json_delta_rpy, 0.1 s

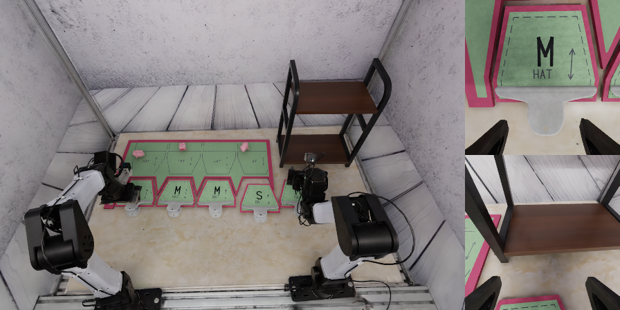R 394 -333 91, 91 -17 -38, -17 -98 2, 87. L 337 351 69, 19 -1 -98, -9 -100 0, 74. Camera -135 -36 892, 62 -2 -79, -7 -100 -3

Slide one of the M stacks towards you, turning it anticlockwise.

{"left": {"position": {"x": -3.9, "y": -1.0, "z": -5.2}, "rotation": {"roll": 0.5, "pitch": 3.7, "yaw": -0.1}, "grip": 0.84}}
